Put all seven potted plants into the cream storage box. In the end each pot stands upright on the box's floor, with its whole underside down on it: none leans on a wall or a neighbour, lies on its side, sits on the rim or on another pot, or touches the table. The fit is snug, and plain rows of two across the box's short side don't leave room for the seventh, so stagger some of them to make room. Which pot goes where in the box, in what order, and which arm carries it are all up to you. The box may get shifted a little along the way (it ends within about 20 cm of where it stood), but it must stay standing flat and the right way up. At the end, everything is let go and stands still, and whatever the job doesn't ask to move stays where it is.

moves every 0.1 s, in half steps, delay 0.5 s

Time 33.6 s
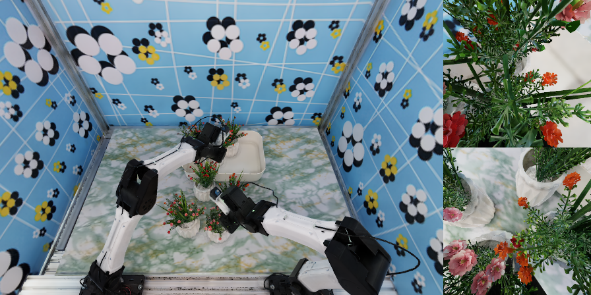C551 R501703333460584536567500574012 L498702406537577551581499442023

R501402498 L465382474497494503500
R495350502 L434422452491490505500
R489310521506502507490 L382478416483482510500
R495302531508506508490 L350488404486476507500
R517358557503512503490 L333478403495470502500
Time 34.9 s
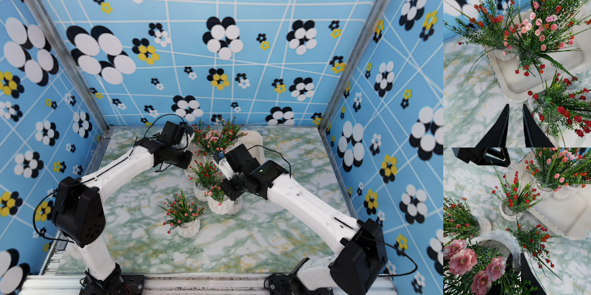C551 R506674353469587539578500563012 L458682379522584550592500460023

R523486637508526506490 L443534451496492500500
R521492598508522506490 L482518477
R516490568509516504490 L498508488
R507474538509510504490 L502500494
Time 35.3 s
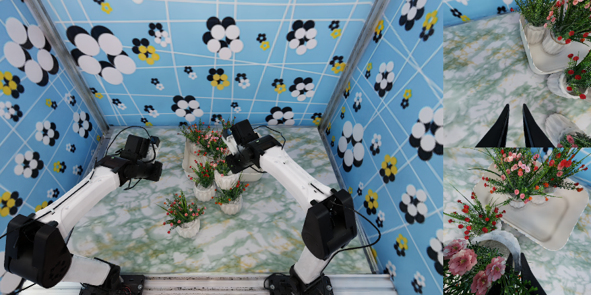C551 R512674378476587543587500549012 L432682366512583554598501478023

R498460530513506506490 L502498494
R497454527515506506490 L502498494
R499458523513506506490 L502498494
R499458523513506506490 L502498496
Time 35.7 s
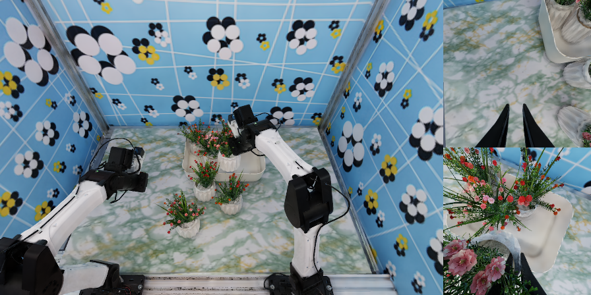C551 R515679394481588544592500540012 L424687360508585552598502482023

R499458522513504506490 L501498498
R498464519511504505490
R501476513507504503490
R500486509
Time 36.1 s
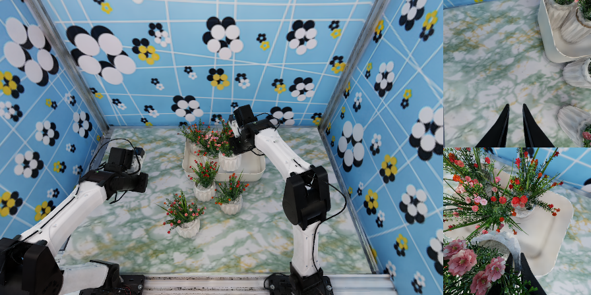C551 R515679395481588544592500540012 L425687360509585552598501482023

R502492505
R501496503
hold
hold
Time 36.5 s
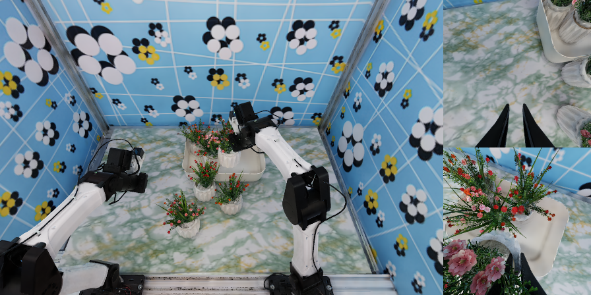C551 R515675397480585548592501538012 L425687359510584553598500481023

hold
hold
hold
R500514500
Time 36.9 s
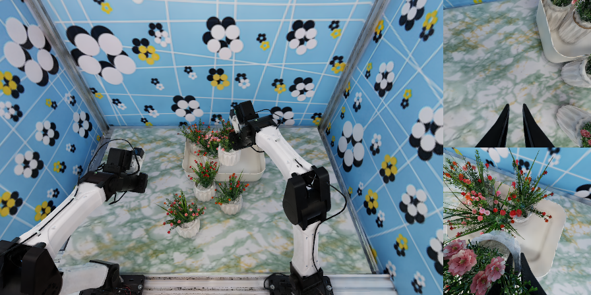C551 R515675397480585549593501537012 L425687359510584553598500481023

R500530500
R501550498
R502566494
R503570497
R499568502
R498570504
R498574506
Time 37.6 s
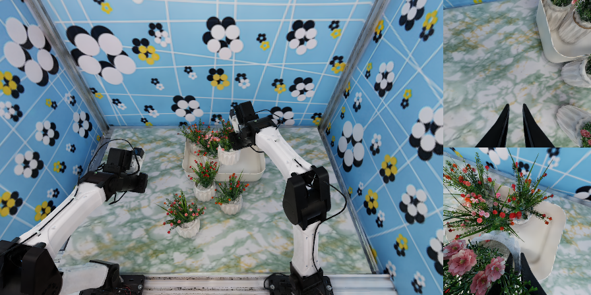C551 R515678398480584549593501537012 L425687359510584553598500481023

R498572506
R498568506
R498556506
R498548504
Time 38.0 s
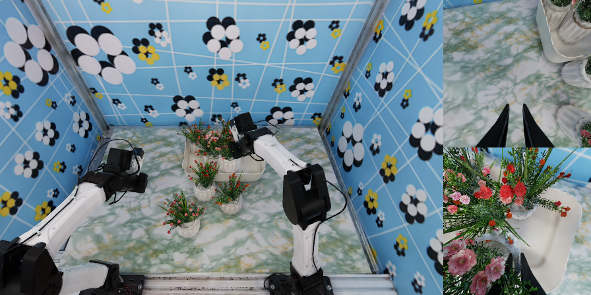C551 R515690397480586548593501537012 L425687359510584553598500481023

R500538500
R501530498
R502528494
R504530491494498498490
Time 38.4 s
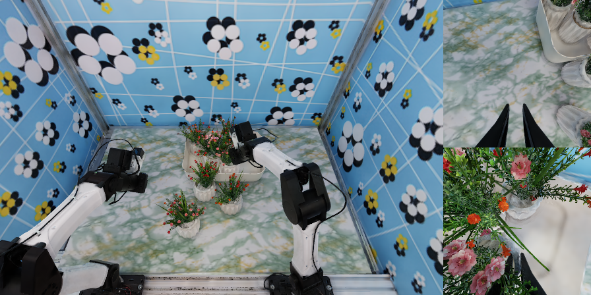C551 R515698397479584550593501537012 L425687359510584553598500481023

R504532491494498498490
R505532489493498497490
R502528490493498497490
R501518494
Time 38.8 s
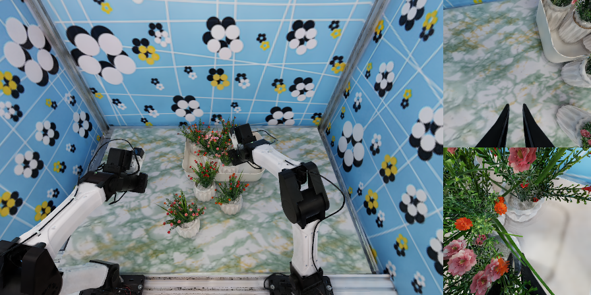C551 R515699398479583552593501537012 L425687359510584553598500481023

R501508494
R500502496
R500502496
hold
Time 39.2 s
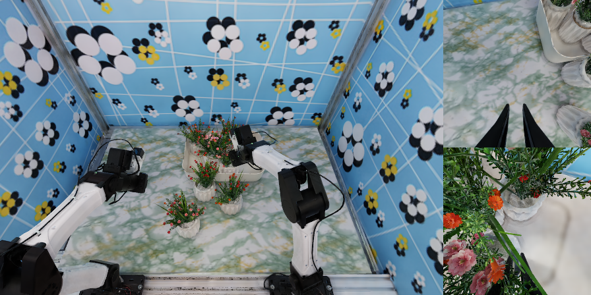C551 R515702398479584550593501537012 L425687359510584553598500481023

hold
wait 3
R501500498500500500514
R501498498500500500512
R501500498500500500510
